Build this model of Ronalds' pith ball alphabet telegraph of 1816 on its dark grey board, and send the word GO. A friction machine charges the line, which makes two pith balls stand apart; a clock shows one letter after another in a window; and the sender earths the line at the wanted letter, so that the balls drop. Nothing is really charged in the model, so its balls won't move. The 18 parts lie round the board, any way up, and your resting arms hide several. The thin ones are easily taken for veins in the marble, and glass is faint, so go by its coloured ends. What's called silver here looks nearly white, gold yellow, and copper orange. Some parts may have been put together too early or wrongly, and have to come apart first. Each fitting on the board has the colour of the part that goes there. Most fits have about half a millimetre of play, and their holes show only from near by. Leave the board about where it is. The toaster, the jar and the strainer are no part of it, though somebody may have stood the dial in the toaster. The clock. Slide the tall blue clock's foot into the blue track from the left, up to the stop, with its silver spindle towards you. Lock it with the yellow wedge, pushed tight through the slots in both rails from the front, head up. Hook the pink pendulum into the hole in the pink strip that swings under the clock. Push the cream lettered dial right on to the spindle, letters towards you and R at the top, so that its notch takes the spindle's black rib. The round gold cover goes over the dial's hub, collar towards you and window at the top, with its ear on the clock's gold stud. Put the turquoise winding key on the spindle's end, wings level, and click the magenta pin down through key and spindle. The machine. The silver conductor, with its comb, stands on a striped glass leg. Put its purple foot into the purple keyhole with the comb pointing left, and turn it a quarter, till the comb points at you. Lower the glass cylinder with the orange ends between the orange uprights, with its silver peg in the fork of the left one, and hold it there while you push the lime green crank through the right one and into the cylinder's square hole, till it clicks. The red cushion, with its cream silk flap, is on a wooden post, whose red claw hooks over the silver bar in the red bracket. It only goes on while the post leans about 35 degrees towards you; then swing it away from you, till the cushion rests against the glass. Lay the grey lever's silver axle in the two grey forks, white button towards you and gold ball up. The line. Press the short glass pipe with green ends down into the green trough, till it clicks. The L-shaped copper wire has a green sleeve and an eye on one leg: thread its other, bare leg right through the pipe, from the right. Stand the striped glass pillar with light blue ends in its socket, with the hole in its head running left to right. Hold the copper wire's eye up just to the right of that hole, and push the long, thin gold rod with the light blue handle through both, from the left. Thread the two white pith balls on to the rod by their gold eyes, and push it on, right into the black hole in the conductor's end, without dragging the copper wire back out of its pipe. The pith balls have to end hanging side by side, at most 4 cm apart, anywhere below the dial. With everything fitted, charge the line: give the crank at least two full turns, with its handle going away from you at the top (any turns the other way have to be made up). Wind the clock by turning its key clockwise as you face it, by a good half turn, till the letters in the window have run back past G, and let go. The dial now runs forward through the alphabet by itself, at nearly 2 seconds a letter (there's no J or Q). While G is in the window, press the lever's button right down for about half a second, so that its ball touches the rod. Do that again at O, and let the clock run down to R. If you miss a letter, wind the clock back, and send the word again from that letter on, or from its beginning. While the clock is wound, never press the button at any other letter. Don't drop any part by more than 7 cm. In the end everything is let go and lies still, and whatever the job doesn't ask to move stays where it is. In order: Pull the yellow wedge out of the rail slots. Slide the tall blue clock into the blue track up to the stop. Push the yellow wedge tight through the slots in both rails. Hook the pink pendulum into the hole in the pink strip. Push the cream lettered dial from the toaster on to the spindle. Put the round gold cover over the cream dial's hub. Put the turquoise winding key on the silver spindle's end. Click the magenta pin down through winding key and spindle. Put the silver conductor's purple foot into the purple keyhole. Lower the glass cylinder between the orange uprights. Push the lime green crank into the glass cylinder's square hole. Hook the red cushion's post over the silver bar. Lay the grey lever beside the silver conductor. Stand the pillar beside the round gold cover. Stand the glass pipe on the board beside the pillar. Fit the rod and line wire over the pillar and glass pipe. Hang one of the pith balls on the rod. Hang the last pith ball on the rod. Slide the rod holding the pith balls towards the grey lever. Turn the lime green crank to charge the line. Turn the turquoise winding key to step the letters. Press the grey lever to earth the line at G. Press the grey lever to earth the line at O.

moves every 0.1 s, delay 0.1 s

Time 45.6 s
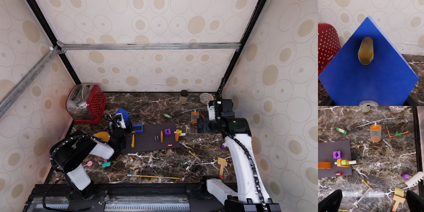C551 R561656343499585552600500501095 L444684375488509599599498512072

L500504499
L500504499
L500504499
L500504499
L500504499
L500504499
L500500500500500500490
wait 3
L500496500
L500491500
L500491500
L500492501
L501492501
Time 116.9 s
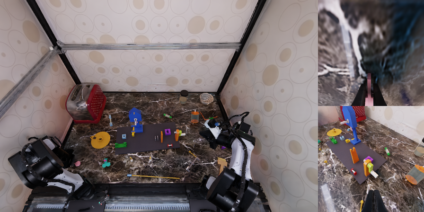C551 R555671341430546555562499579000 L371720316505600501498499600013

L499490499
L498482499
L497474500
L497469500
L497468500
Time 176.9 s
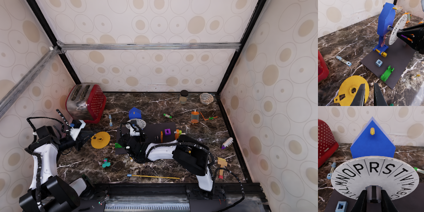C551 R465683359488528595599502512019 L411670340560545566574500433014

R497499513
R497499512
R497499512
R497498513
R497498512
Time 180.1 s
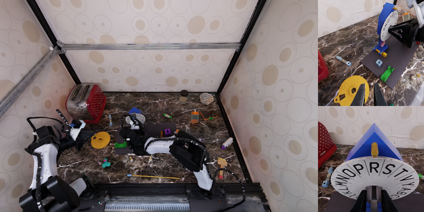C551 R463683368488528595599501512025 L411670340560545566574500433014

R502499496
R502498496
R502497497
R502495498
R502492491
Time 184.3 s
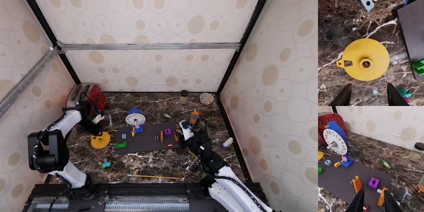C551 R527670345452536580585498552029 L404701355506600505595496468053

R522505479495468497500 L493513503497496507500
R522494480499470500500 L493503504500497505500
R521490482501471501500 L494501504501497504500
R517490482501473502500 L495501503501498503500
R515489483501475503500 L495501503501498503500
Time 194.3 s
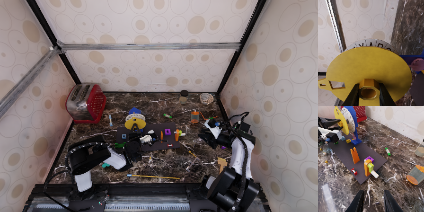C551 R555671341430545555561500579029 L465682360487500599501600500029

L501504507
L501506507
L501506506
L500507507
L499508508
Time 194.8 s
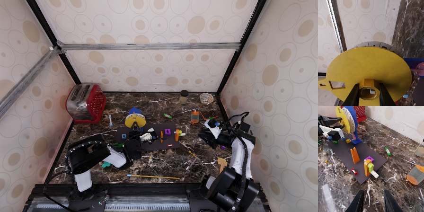C551 R555671341430545555561500579029 L465681362488499599502600501029

L500508507
L500508506
L500508504
L501508503
L501508503499499501490
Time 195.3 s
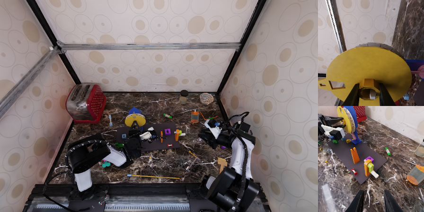C551 R555671341430545555561500579029 L465681364489499599501600501029

L500509503
L499509501
L500500500500500500490
hold
hold
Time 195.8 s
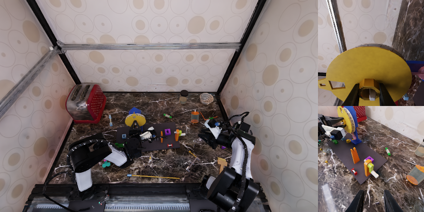C551 R555671341430545555561500579029 L465681364488499599502600502029

hold
L500501502
L499502505
L499503507
L499503509499500501490
L499504511
L499505514498500502490
L499505515498500502490
L499506515498500503490
L500500500500500500490
L500500500
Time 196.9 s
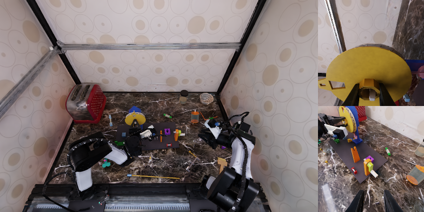C551 R555671341430545555561500579029 L464681366487499599502600501029

L500500499
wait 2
L500503497499500501490
L501505495
L502507494498501502490
L501507496
L499507499
L498507498
L500507498
L500508497
L499508497
L499508497
L498507497
L499506497
L499505497
L500505497
L502505496
L503505496
L504505497
L503506497
L502507498
L500508499
L498509499
L498509498
L498508498
L497507497
L497506497
L498504497
L500502497
L502503497
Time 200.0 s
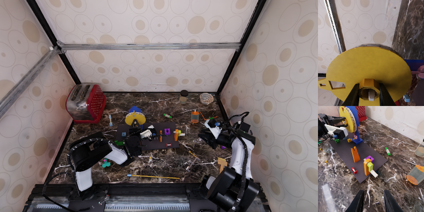C551 R555671341430545555561500579029 L464681366487499599501600501029

L503503497
L504503498
L504504498
L500504499
L497505499
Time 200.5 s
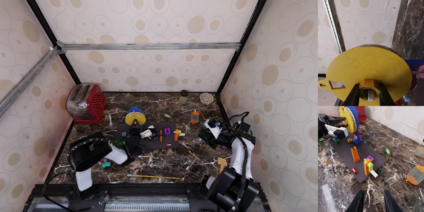C551 R555671341430545555561500579029 L465681367487500599501600500029

L497505500
L499505500
L499505500
L499505500
L499505500
L499505500
L499505500
L499505500
L499505500
L499504500
L499504500
L499504499
L499503499
L499503499
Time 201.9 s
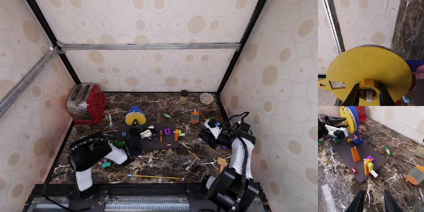C551 R555671341430545555561500579029 L465682367488500599501600500029

hold
hold
hold
L500500501
L500500502
L500499504
L499499506
L499499506
L500499505
L500500500
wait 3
L500500501
L500500502
L500500503
L500500504
L500500505
L500500506
L500500507
L500501506
L500501504
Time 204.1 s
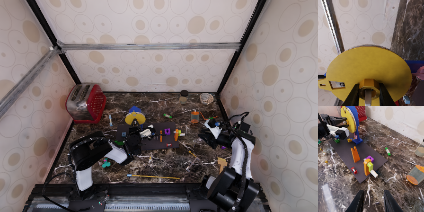C551 R555671341430545555561500579029 L464682368488500599500600500029

L500501502
hold
hold
hold
hold
L501501500500500501514
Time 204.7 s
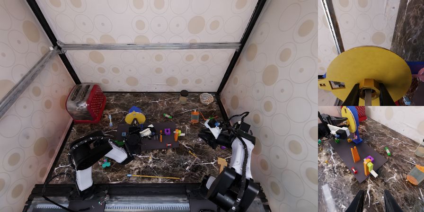C551 R555671341430545555561500579029 L464682369488500599501600500029

L501501500500500501510
L501500500500500500507
L501496500
L500496500
L501496500
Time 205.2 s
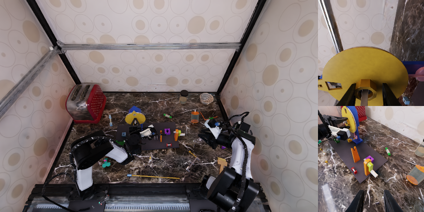C551 R555671341430545555561500579029 L464683369488501599499600499039

L501496500
L502496492
L503497485
L503497481
L501497482
L498496484
L497495486
L496494486
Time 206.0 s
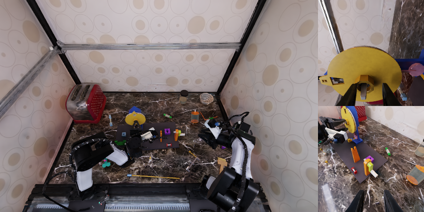C551 R555671341430545555561500579029 L466684365489502599498600498039

L497493486
L497493487
L497492487502499497500
L496492489502499497500
L496492492502499497500
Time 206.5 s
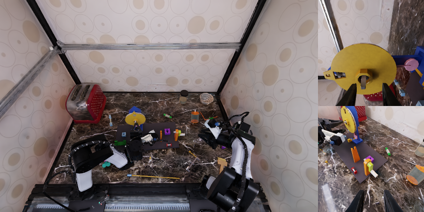C551 R555671341430545555561500579029 L466685361489502599497600498039

L496492494502499497500
L496493495502499497500
L497493495502500497500
L497493495502500497500
L498493496502500497500
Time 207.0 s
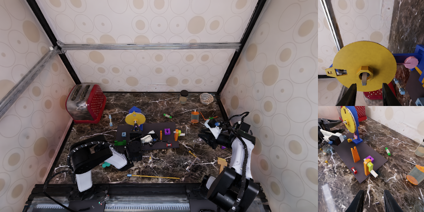C551 R555671341430545555561500579029 L466684360488502599498600498039

L499495498
L499498499
hold
hold
hold
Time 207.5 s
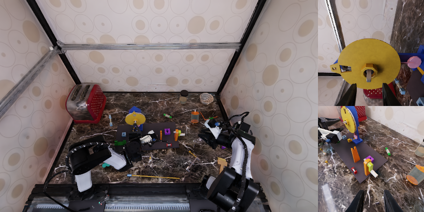C551 R555671341430545555561499579029 L465682359488500599501600500039

hold
L499500507
L498500513499501501500
L499500512
L500500514500503501500
L503500514500504500500
L504499514500504500500
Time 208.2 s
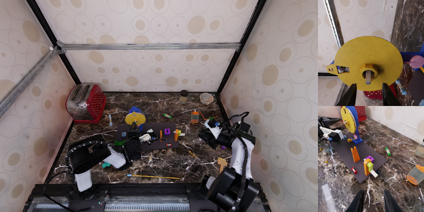C551 R555671341430545555561499579029 L463683362488500599500600500039

L505499511500504500500
L507499511500504500500
L506500512500504500500
L505500514500503500500
L504501514500503500500
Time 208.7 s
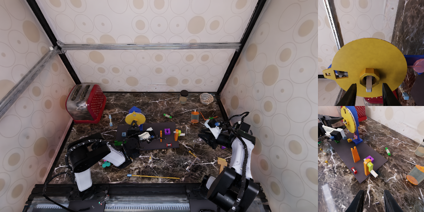C551 R555671341430545555561499579029 L463682365490500599500600500039

L506502511499503501500
L506503508499503501500
L506504506
L505504505
L505504505
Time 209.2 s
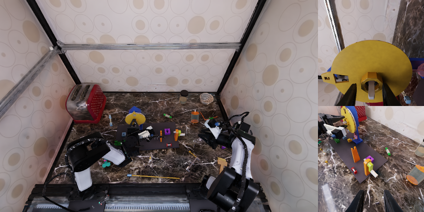C551 R555671341430545555561499579029 L463681366491500600501600501039

L504504505
L504504505
L503505503
L502505502
L501503500
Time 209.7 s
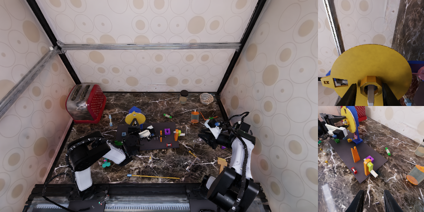C551 R555671341430545555561499579028 L464682368492500600500600500039

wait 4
L499499501
L499499503
L499499504
L499500505
L500501505
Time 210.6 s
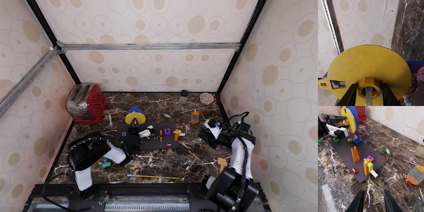C551 R555671341430545555561499579028 L464682368492500600500600500039

L500502505
L500501505
L500501505
L501501505
L501502505
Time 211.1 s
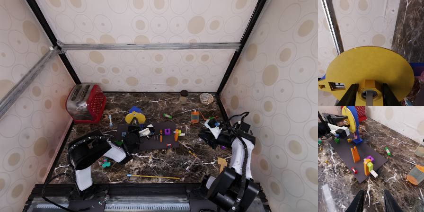C551 R555671341430545555561499579028 L464682370492500600500600500039

L501502504
L500502502
L501502502
L501502501
L501502501
L500502501
L501502501
L500502501
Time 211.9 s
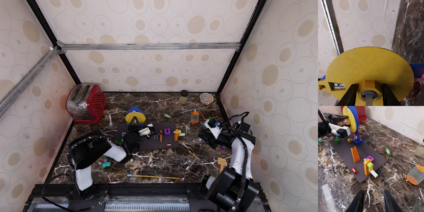C551 R555671341430545555561499579028 L464682371492500600500600500039

hold
L500500500
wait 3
L501500492
L502500486
L502501481
L500500482
L498497482
L496496484501498498500
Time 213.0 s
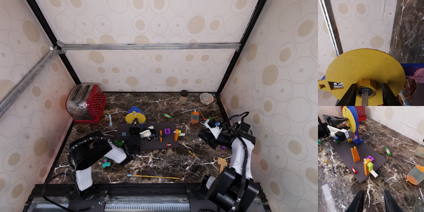C551 R555671341430545555561499579028 L465683369494502600499600498039

L496496483
L495495483502498498500
L494495483502498498500
L494493483502498498500
L494491487503497497500
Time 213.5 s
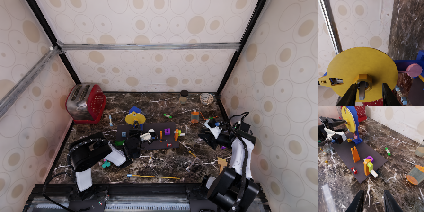C551 R555671341430545555561499579028 L466685365495503600497600497039

L494488490503497496500
L493488493503497496500
L493488493503497496500
L494489493503497496500
L494489493503497496500
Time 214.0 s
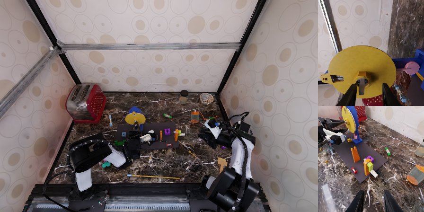C551 R555671341430545555561499579028 L466685363495503600497600497039

L495490495503498497500
L496493497502499497500
L498497499
hold
hold
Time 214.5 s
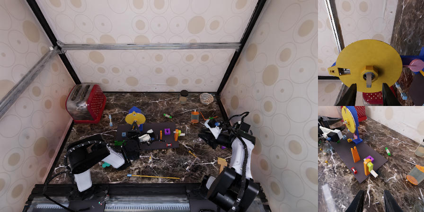C551 R555671341430545555561499579028 L464682362493500600501600500039

hold
hold
L498506491496496498500
L494512483493491495500
L492515479491488491500
L488517481490486490500
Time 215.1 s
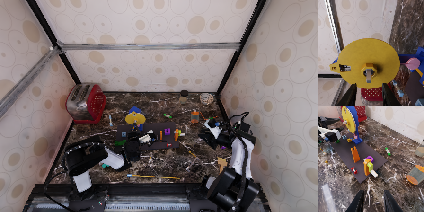C551 R555671341430545555561499579028 L465683358490503599506600498039

L485517486490486490500
L485514489490486489500
L485513491490486489500
L484513491490486490500
L480514491489486490500
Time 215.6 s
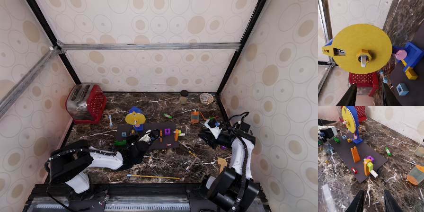C551 R555671341430545555561499579028 L462684354478516596525596490039

L476515489489485489500
L473514488487483486500
L473514487485481483500
L470515485482478479500
L464518483480475476500
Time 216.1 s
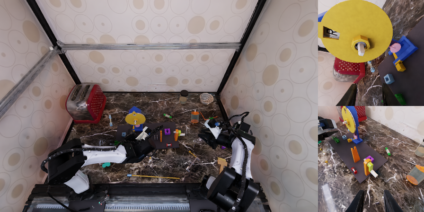C551 R555671341430545555561499579028 L459686352469533589549586485039

L460520479478474475500
L459518476477474474500
L460515472477474472500
L462513470477475471500
L462515464477476472500
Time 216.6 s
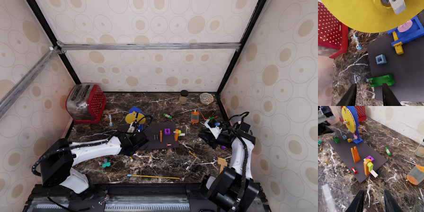C551 R555671341430545555561499579028 L446691347463564568581558489039

L460520458475477473500
L458526450474478474500
L459527445473478473500
L461530440475479473500
L465532437476480474500
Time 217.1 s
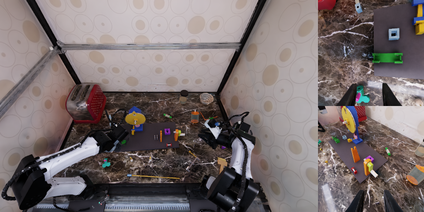C551 R555671341430545555561499579028 L431696335478588542597520509039

L474534442480484480500
L482534450483487486500
L492524466486493492500
L495514478489496497500
L498506487492498499500
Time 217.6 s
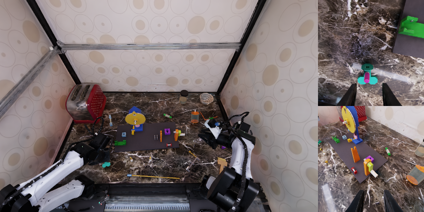C551 R555671341430545555561499579028 L422706320493596526596500526039

L497505488493499500500
L496504489493499501500
L496504489494499501500
L496504490494499502500
L497503492496500502500
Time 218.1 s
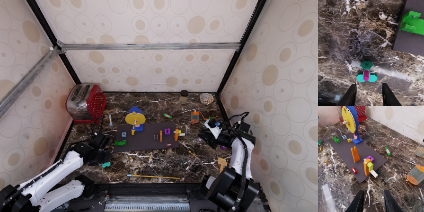C551 R555671341430545555561499579028 L422706319495597523596499527039

L497502495497500501500
L498501497
hold
hold
hold
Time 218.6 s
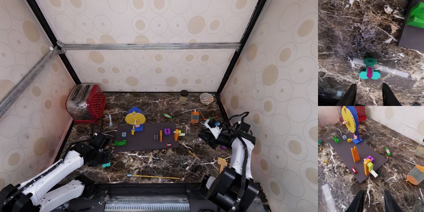C551 R555671341430545555561499579028 L421707317494598520596501528039

hold
L500508503
L499517505
L499521507
L501520510503502500500
L504514513505502499500
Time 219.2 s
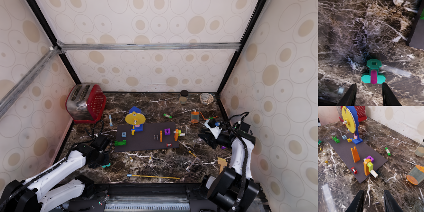C551 R555671341430545555561499579028 L420712316492598516596503529039

L504508514505502498500
L504505513505501498500
L503506511504501498500
L503508509503501499500
L502508508503501499500
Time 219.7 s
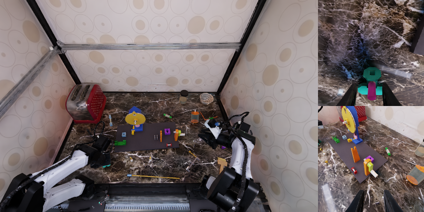C551 R555671341430545555561499579028 L420717317492598517596503528039

L502507509503501499500
L502506508504501499500
L501506507
L500504505
L499502503
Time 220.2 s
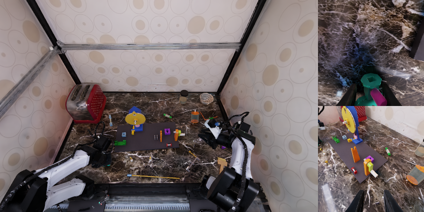C551 R555671341430545555561499579028 L420719319494598519596501528039

L499502503
L499501502
L499501502
hold
hold
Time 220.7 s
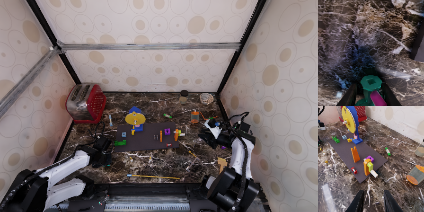C551 R555671341430545555561499579028 L420720319494598520596500527039

hold
L499499501500500501467
L499499501500500501467
L500501499499500500473
L500501498499500500473
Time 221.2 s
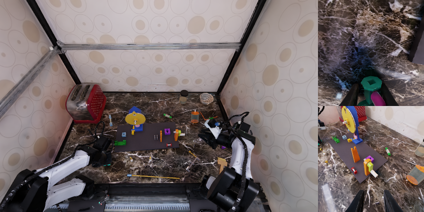C551 R555671341430545555561499579028 L420719320494598521596501527034

L500501498499500500473
L500501498
L500501498
L500501498
L500501498
L500501498
hold
L500501498
L500501498
L500501498
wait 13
L500501498499500500514
L500501498499500500506
hold
L501497502
